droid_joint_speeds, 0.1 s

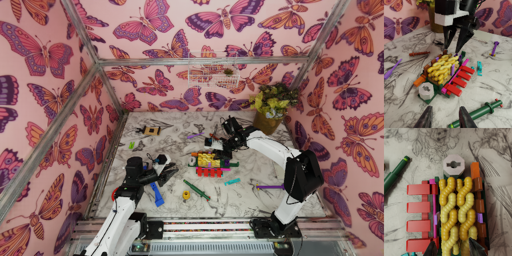R joints 29 102 79 -48 -25 -54, 313 -51 129, 5 53 -85, 100 -7 1, 32. L joints -5 44 20 -5 53 22, 220 150 180, 47 -84 -28, -87 -49 2, 32. Camera -120 61 885, 63 1 -78, -1 -100 -2

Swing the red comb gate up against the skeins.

[0.00, 0.00, -0.03, 0.02, 0.00, 0.00, 0.67, 0.00, 0.00, 0.00, 0.00, 0.00, 0.00, 0.67]
